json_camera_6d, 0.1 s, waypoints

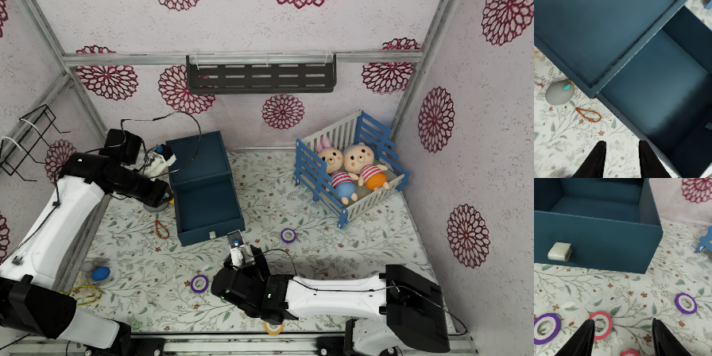R -67 201 773, -25 -35 90, 94 -32 13, 52. L -277 45 781, 28 26 92, 86 36 -36, 29. Camera 884, -1 -64 -76
{"right": {"position": [-0.067, 0.201, 0.773], "rotation": [-0.246, -0.881, -0.405, 0.937, -0.323, 0.132], "gripper": 0.052}, "left": {"position": [-0.277, 0.045, 0.781], "rotation": [0.423, -0.898, 0.123, 0.860, 0.356, -0.364], "gripper": 0.029}}

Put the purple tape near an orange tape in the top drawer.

{"right": {"position": [-0.039, 0.198, 0.798], "rotation": [-0.317, -0.895, -0.314, 0.883, -0.399, 0.245], "gripper": 0.061}, "left": {"position": [-0.272, 0.067, 0.729], "rotation": [0.464, -0.886, 0.004, 0.813, 0.424, -0.399], "gripper": 0.038}}
